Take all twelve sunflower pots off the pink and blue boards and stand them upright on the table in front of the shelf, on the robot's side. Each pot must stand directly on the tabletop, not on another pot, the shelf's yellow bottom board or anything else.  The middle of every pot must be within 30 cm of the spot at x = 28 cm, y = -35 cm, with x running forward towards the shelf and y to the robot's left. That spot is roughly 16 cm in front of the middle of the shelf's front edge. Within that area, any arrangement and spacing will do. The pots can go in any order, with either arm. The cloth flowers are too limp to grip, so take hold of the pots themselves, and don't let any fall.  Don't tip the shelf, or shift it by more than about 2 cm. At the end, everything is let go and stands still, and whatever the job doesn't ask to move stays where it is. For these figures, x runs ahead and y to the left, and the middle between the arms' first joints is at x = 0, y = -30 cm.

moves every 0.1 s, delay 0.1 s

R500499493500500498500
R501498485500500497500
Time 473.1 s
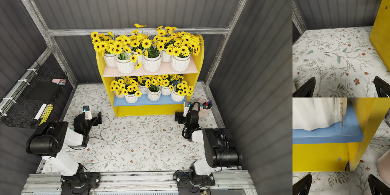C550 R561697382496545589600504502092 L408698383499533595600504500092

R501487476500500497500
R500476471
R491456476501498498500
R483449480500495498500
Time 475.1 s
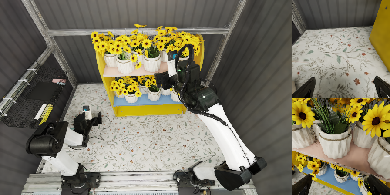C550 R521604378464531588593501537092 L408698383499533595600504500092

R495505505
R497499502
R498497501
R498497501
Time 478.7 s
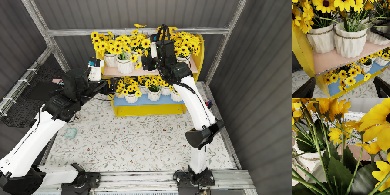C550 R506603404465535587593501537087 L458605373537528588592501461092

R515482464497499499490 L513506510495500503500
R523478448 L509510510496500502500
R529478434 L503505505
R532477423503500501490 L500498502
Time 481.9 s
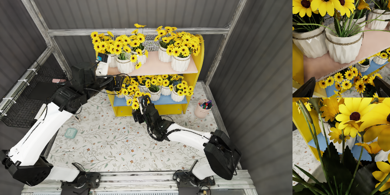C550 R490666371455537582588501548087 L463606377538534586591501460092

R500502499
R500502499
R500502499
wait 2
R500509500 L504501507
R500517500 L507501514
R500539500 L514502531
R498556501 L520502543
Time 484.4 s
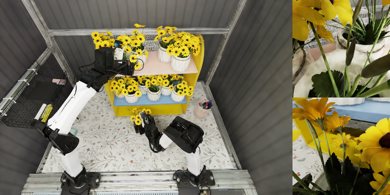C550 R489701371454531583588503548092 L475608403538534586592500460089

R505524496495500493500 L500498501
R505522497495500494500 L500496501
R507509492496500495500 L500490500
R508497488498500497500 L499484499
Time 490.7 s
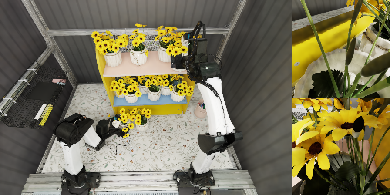C550 R543603403488540591599501513088 L464709369566536566571500429089

R500509506498499499485
R500509506 L499506499
R500509506 L499512497496500501500
R500509506 L498514496495500502500
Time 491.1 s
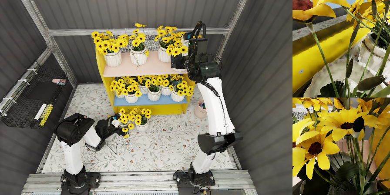C550 R543603403487540591599501514088 L465705370567529568571502429092

R500506505 L498514496495500502500
R500504504 L498513497495500502500
R501498501 L495506493496500501500
R501493497 L492499490496500501500
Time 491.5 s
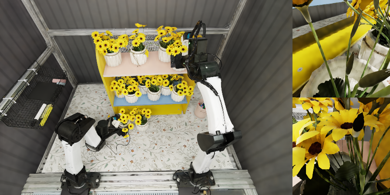C550 R543602405486540590599501515088 L464708370567531568571501430092

R503487488 L485485482
R504481479 L480472477
R507477456 L481456477
R510474436 L484453478
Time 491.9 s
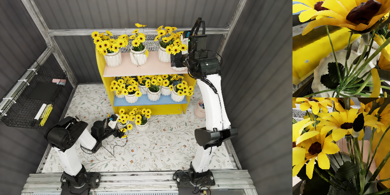C550 R544602403487545588599501515088 L458700365565531569573500431092

R510474425504501501490 L489453481498503502500
R510475419505500501490 L493458481495503503500
R503486434507498502490 L496456486492497504500
R494498451508495503490 L499445492492491503500
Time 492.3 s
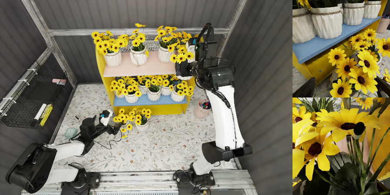C550 R547602384487549586599500515088 L455680362566525571573502432092

R482518471509490503490 L500438499493481502500
R473525485511486504490 L499438504493473501500
R464532494514482505490 L496446509493466501500
R459531499517479507490 L490448514494461501500
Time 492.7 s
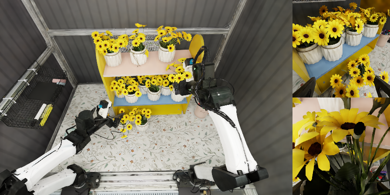C550 R542625371479558579597501525088 L460652362555523580582502443092

R456529501520478508490 L486443516497457501500
R454526502521477509490 L483437518499455501500
R452524503522476509490 L481431516501454501500
R451524504522476510490 L480428514502453501500
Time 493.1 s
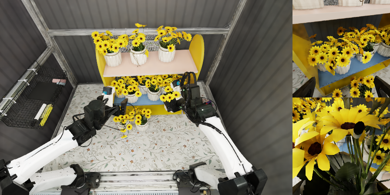C550 R532653369462560571589505544088 L464630368524522594597500475092

R454526506521478510490 L478436517502456502500
R457528507521480510490 L477446520502459503500
R464532510520484510490 L475466529501466505500
R470536511520487509490 L476478535500472506500
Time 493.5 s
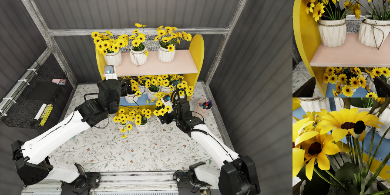C550 R522679367448558562580507560088 L465609378489517598599498512092

R477529512520491509490 L478493535499481506500
R481519515521493509490 L479499533498487505500
R483497518522495510490 L485502521499493503500
R484480520523496510490 L490498515500497502500
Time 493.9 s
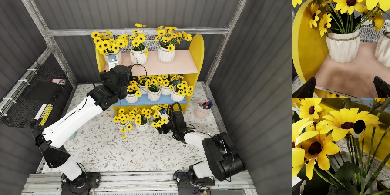C550 R520703365444558559576508564088 L460609391472518594596501528092

R485467518521497509490 L495496506
R487466513517497508490 L498493502
R488466511515497507490 L500492499
R489470509513497506490 L500493499
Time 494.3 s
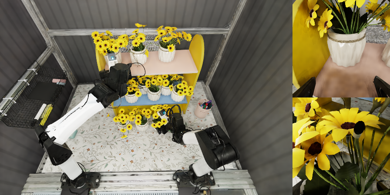C550 R519702368442552563576505565088 L459610393471518594596502529092

R490473507511498506490 L499493499
R491475506510498505490 L499494499
R492478505509498505490 L499495499
R494481504507499504490 L499497499
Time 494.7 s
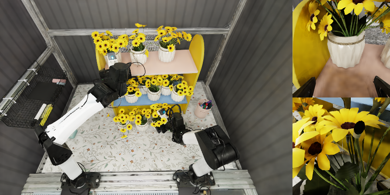C550 R518699369440547565575503567088 L459609393472517594596502528092

R496485503505499503490 L499498499
R498489502503500502490
R500494501
hold
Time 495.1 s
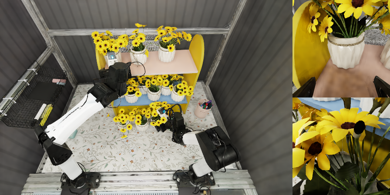C550 R517695370438542567574502567088 L459608393472517594596502528092

hold
hold
hold
hold
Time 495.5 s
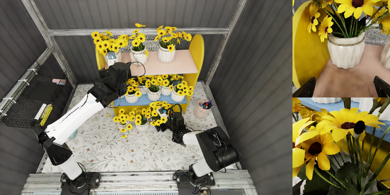C550 R517695370438542567574502567088 L459608393472517594596502528092

hold
R501507500 L498500507
R501512500 L497500515
R500520500 L495500533
R500527500 L495503549
R500526501 L498507553
R500520501 L500509550498502502500
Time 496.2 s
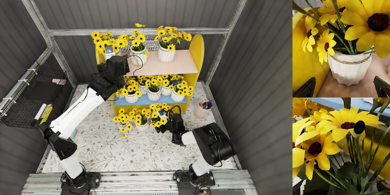C550 R517702369439544565574503567088 L456606405470516594595500530092

R500511503503500501490 L500507539498502502500
R499508503503500501490 L499505531498502502500
R500507502 L500506522498501502500
R500507501 L499508519497501502500
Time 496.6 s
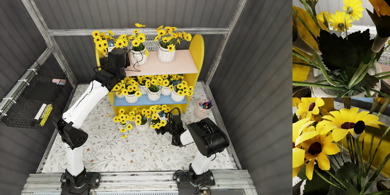C550 R517705370438542566574502567088 L456606415471516594596500529091

R500507500500500500514 L499509515497500502500
R501507499500500500505 L499510512497500502500
R501507499 L499511509497500502481
R502513496496500498500 L499511507497500501481
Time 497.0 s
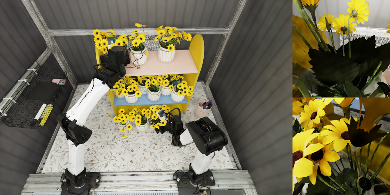C550 R516702371438537568574500567092 L456606418471516594596501529091

R503520494493500497500 L501511506498500501484
R503521493493500497500 L500511506498500501484
R503518494493500497500 L500511506498500501484
R506509491495500497500 L500511506
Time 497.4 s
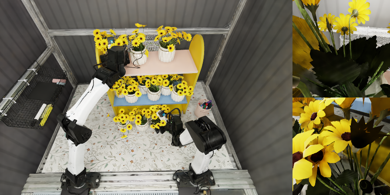C550 R516705371438539568574501567092 L456606418471516594596501529090

R508499490497500498500 L500511506
R514485484 L501507502
R518473479 L501503498
R521460478 L501493489
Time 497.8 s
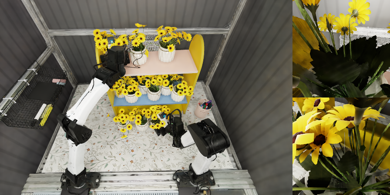C550 R518703367438542566574503567092 L456606418472516595596501529090

R521455478 L502483480
R516451481497499498500 L506479455
R512450484494499497500 L506475433
R509440493493503498500 L508475408
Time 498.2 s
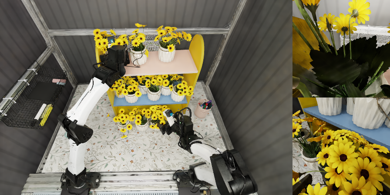C550 R524684362437535570574499567092 L456605415471518594596503529090

R511433498493508498500 L508474395
R514429504493514499500 L504483396504500498490
R516429510494519500500 L498491403505499497490
R517429514495523501500 L495511418506500495490
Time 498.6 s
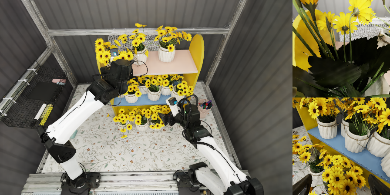C550 R526653365443532576580499560092 L463605382477521595597506522090

R517427517496526502500 L497529432505503497490
R519425520498528502500 L501548448504506496490
R522422522500530502500 L504547459507507492490
R523426526501529501500 L505542464510508487490
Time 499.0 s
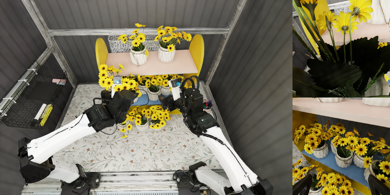C550 R527630370456530585589501545092 L465625365483525595598517513090

R523430530501529501500 L508538466512510483490
R520450539500525500500 L511537467512512481490
R516468546500521499500 L515538469511513481490
R512489544499515499500 L518534471510513481490
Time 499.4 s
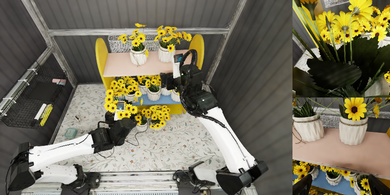C550 R529607383476526594597501524092 L466653354495526596598518500090

R509499540499510499500 L520529473510513481490
R509498527501507500500 L518511481509509481490
R510492519503505501500 L516498487509506482490
R509485509505504502500 L513482494508503483490
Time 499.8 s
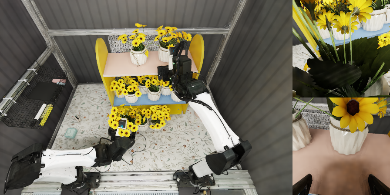C550 R528611395484532593599500517092 L469673346509526596598516487090

R508481505506503502500 L510476496508501485490
R507480502506503502500 L507474498507500487490
R507480502506503502500 L505476498506500489490
R507481502506503502500 L504479497505499491490
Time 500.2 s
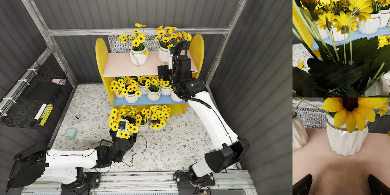C550 R529612396485532593599500516092 L471673346513522597598510485090

R507482502505503502500 L503480497504499492490
R506484501504503502500 L502482498504499492490
R505489501503502501500 L499483500504498493490
R503496501 L498485501503498494490
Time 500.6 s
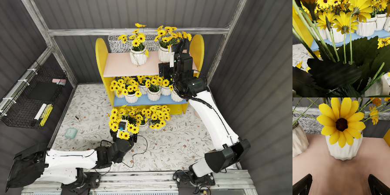C550 R530607397486528595599500515092 L472671345515520597598506484090

R501502501 L499491500502498497490
R500503500 L500496500
R499503500
R499503500
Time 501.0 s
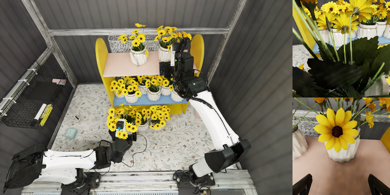C550 R531606397487527595599501514092 L472668345513517598599502486090

R499503500
R499503500
R499503500
R499503500 L501502500
R499503500 L500503500
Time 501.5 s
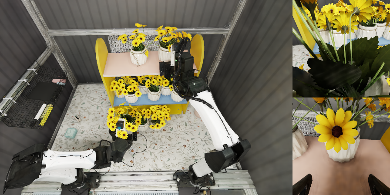C550 R531606397487527595599501514092 L472667345513516598599501486090

R499503500 L500503500
R499503500 L500503500
R499503500 L500503500
R499502500 L501502500
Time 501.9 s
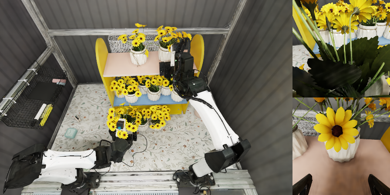C550 R531606397487527595599501514092 L472667345513517598599502486090

L500502500
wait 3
L500508500
L500515500
R499500508 L500533500
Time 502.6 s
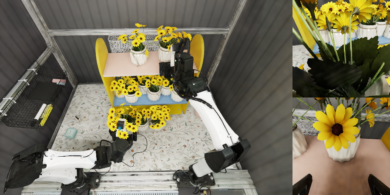C550 R531607397487527595599501514092 L472668345513517598599503486090

R499500516 L499549499
R497499535 L498561499
R497493549 L498561499501501496490
R497489551 L499548499502501492490
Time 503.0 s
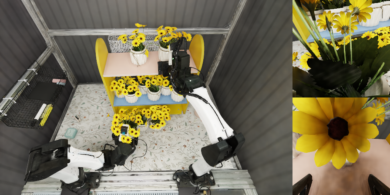C550 R530609405488529595599500513092 L472686345512521597598511486090

R497491545 L501537499503501489490
R497492531 L502524500504500487490
R498491522 L501519500504500488490
R500492514 L499513499503500490490
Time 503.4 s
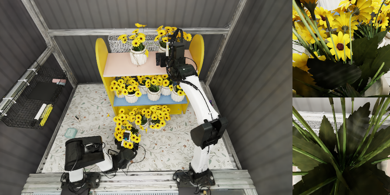C550 R528609421488528595599501512092 L472704345512521597598510485090

R501494511 L499509499503500491490
R502497507 L498505499502500492490
R502497506 L498506499502500494490
R502498502500499499481 L497506498
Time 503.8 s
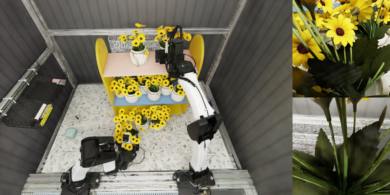C550 R527608425487527595599502513092 L473707345513518597599504486090

R502496500500499499481 L496507498
R502496499500499499486 L495508497499501501514
R502496499500500499486 L495508497
R502496499500500499486 L495508497498501503500
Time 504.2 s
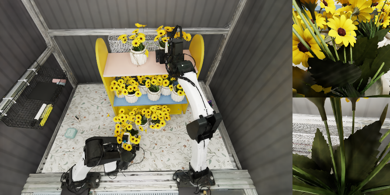C550 R527608425487527595599502513087 L473707346514515598599500486091

R503497499 L494509497498501504500
R503496499 L494509497498501505500
R502497499 L494510497498501505500
R502493496 L494509497498501505500
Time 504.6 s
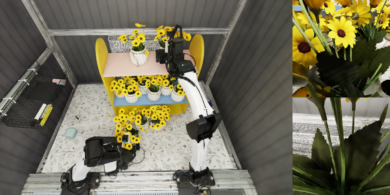C550 R527608425487528595599501513087 L473707346514515598599499486091

R503489494 L494508497498501504500
R503480486 L495501493499501503500
R504470480 L496496489
R505462463503500501490 L496486481
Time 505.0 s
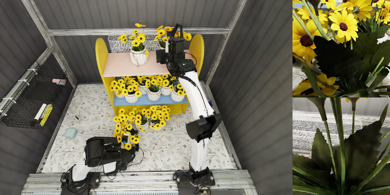C550 R528608423487532594599500513087 L472708344515517597599502485092

R506455448505500502490 L496475477
R509460429506500502490 L494465476501497499500
R512458412508501503490 L491465477500495500500
R511458402511500504490 L488463483500495503500
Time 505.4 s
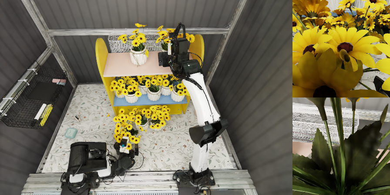C550 R531607406488540591599498514087 L474698335519516597598498481092

R511458403514501506490 L486462488500495506500
R504479414513500506490 L487457494500495507500
R496499427511500506490 L490453496500496508500
R484523445509498506490 L490440506501499508500
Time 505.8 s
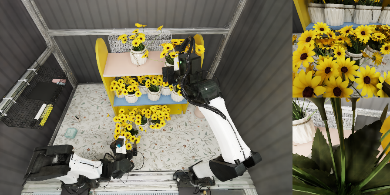C550 R532603378484536592598496518087 L472685332518516597598496482092

R476537459509498507490 L490430515501501509500
R471544468510498509490 L491423527501505509500
R469542472511498511490 L495420536500509509500
R469535474513498513490 L499423540500513510500
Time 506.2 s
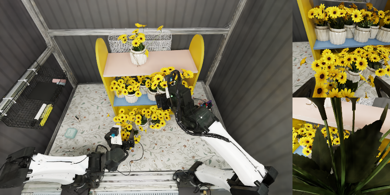C550 R522627361477541588595492529087 L469662338517515597598494483092

R470531475513499515490 L503425541499517511500
R470530476513499516490 L506425540499519510500
R469532476512499517490 L507424538499520508500
R470536477511499518490 L509425537499521507500
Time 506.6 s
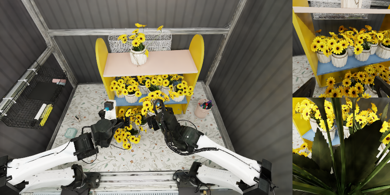C550 R511650350469540586592489538087 L467636354523515596597496477092

R471538478510500518490 L510429537499521507500
R475541485509501519490 L514440543498520507500
R478544490508502519490 L518448548499519506500
R486539496508504519490 L524468551499517505500
